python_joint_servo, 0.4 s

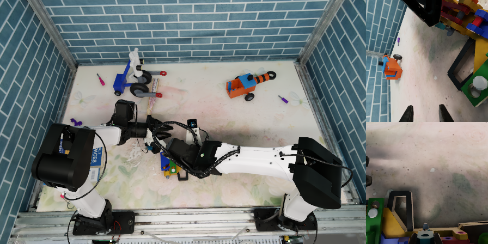R joints 67 99 64 -34 34 55, 235 0 89, 64 5 -77, 8 -100 0, 16. L joints -13 100 42 9 60 110, 308 85 80, 13 -91 -39, -47 29 -84, 28. Camera -100 31 833, 51 0 -86, -2 -100 -1
right.servo_j([1.162, 1.726, 1.118, -0.586, 0.601, 0.960])
right.gripper.move(0.016)
left.servo_j([-0.220, 1.744, 0.731, 0.154, 1.039, 1.928])
left.gripper.move(0.028)

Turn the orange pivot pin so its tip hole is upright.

right.servo_j([1.162, 1.711, 1.113, -0.587, 0.604, 0.960])
right.gripper.move(0.000)
left.gripper.move(0.029)
